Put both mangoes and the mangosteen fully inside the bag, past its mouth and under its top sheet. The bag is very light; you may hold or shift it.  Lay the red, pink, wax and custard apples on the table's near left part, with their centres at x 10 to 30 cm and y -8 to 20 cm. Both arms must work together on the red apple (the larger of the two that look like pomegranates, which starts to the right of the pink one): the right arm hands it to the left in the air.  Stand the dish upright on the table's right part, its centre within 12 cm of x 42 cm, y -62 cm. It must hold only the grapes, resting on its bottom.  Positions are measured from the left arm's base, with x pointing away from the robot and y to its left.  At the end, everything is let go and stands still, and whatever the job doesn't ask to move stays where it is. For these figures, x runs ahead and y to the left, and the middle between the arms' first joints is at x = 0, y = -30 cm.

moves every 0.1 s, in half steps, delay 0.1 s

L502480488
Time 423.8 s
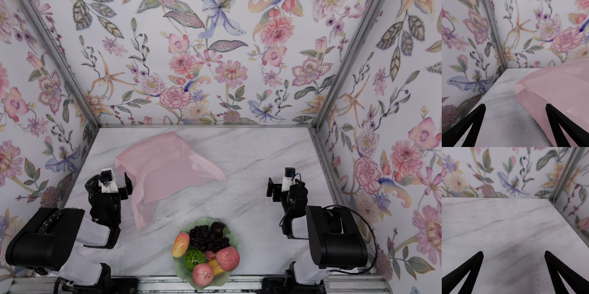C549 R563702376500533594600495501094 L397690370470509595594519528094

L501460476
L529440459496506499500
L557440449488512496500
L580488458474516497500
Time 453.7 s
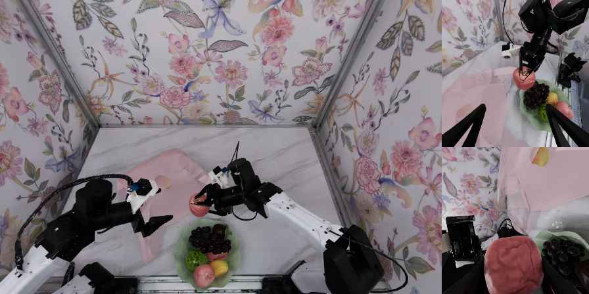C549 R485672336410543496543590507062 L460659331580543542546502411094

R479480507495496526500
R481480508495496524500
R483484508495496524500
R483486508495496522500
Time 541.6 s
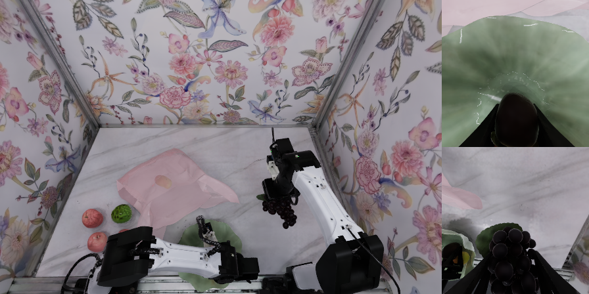C549 R549680347497599514598499522060 L492716309483585549595502531047

L500502498500500500490
L498500498500500500490
L498500498500500500495
L498500498500500500495
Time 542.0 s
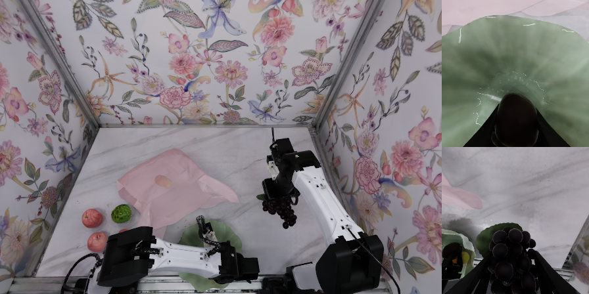C549 R549680347497599514598499522060 L492716309483585549595502530043

L498500498500500500495
L500500498500500500505
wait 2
L499476508
L500454516
L500420518497510510500
L499388522494520515500
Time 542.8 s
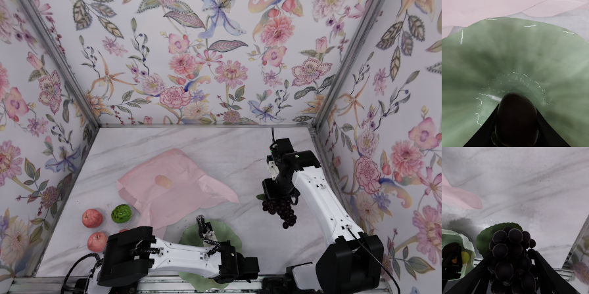C549 R549680347497599514598499522060 L492715309482585549595503530043

L495374520491530523500
L482374516490536531500
L464390516489540535500
L449406520489542539500
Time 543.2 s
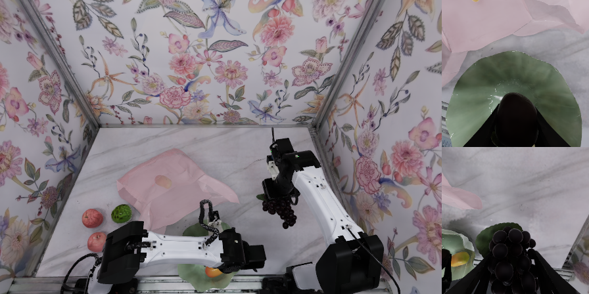C549 R549680347497599514598499522060 L494702313479585548597513518043

L430428527489544539500
L425442537489544537500
L416456542491546535500
L412470545491546535500
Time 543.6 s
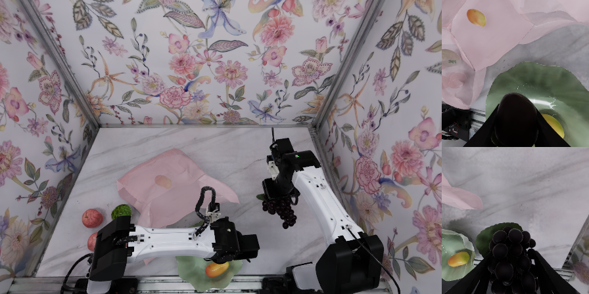C549 R549680347497599514598499522060 L484694317472584546595532498043

L417480548492548533500
L429484551492548529500
L440490557494548528500
L452494556495546526500
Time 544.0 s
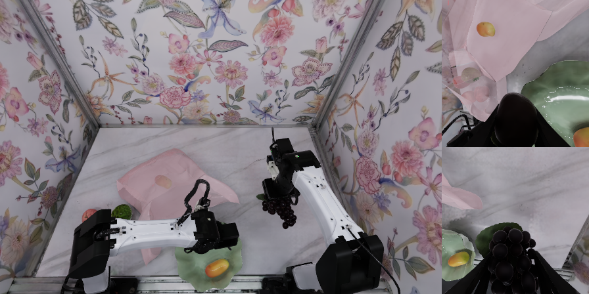C549 R549680347497599514598499522060 L469694324465582546584549476043

L472494547498536518500
L482496544500532512500
L489494541503528508500
L489494539503526508500
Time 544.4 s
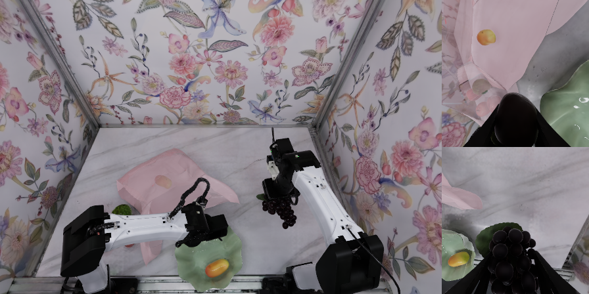C549 R549680347497599514598499522060 L463697330462580547571558460043

L493490537503522504500
L498488532506518503500
L498486528506516501500
L500486528506514499500
